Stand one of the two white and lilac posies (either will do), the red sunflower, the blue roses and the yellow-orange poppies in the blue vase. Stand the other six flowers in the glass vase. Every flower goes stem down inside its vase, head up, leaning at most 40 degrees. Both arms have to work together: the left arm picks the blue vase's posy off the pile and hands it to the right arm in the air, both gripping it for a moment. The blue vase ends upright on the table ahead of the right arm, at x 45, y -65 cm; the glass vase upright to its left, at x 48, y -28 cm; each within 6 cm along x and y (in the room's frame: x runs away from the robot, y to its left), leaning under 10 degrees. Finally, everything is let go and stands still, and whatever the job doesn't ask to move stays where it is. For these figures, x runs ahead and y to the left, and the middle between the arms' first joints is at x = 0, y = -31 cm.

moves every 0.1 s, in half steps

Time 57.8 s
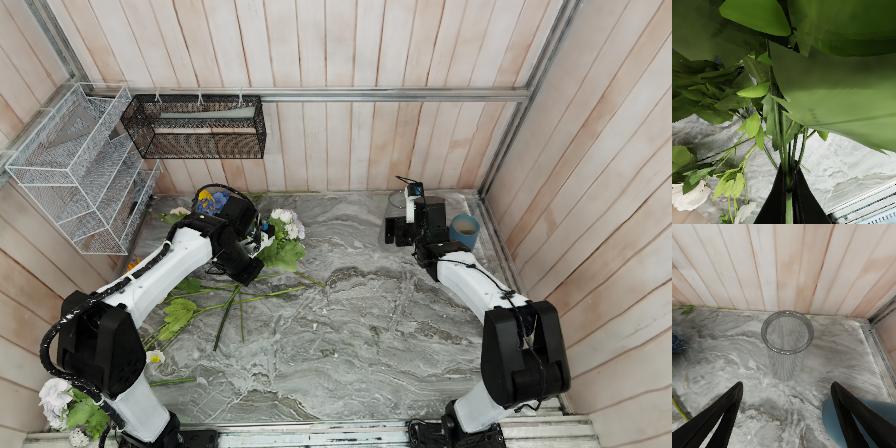C551 R542679400490555583599499513093 L446691363511598519583502445006

L513524423498542496496
L513522423498544496496
L511522436498538496496
L512522432496542495496
L514524429496548495496
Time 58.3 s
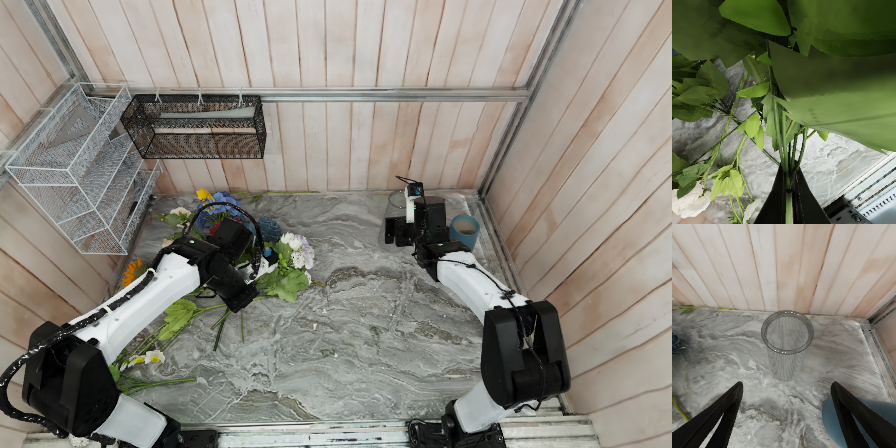C551 R542679400490555583599499513093 L447692348515597517568502427006

L513528423495554497496
L512526425495556497496
L511524434495558497496
L510524435492558497496
L508526434492558497496
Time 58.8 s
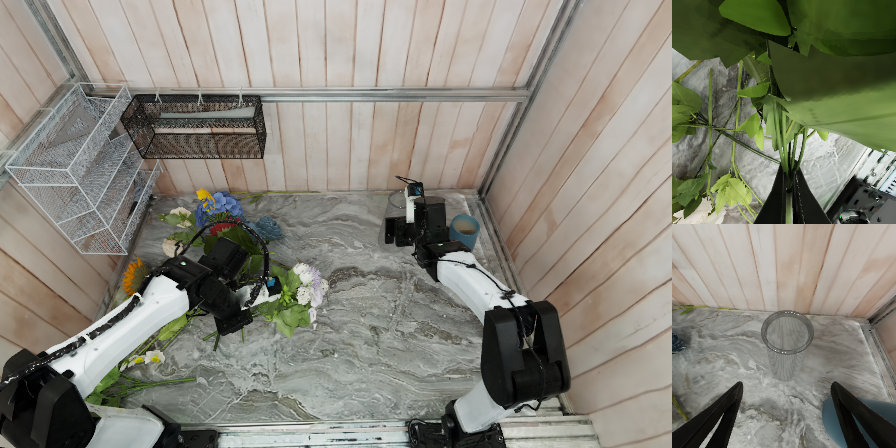C551 R542679400490555583599499513093 L448693335521597513539504408006

L507526432489558498496
L504526429489560498496
L506526430489560498496
L504528429488560500496
L505530428488558500496
